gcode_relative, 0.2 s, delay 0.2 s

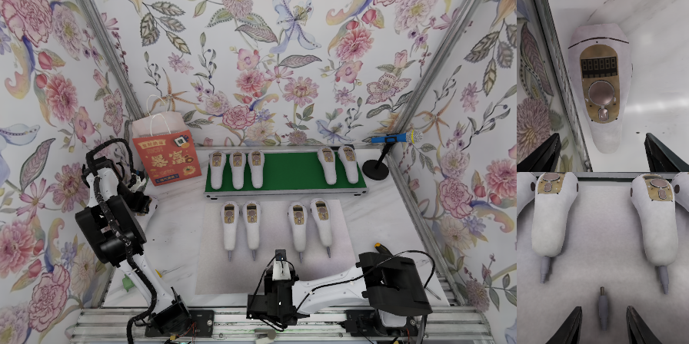R 146 0 48, 80 1 -60, 2 -100 2, 42. L 348 514 95, 13 -1 -99, -15 -99 -1, 78. Camera -136 62 875, 64 1 -76, 0 -100 -1

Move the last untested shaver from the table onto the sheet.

T1 G91 G1 X0.0 Y0.0 Z0.0 A0.0 B0.0 C0.0 S42.1
T2 G91 G1 X1.0 Y3.5 Z0.1 A0.0 B0.3 C-0.1 S77.8
